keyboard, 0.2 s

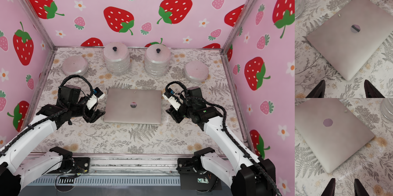R 121 764 380, -48 75 45, 68 0 74, 30. L -215 763 379, 49 75 43, 67 -1 -75, 61. Camera 891, 1 87 50, 100 -2 0

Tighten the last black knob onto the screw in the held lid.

esc
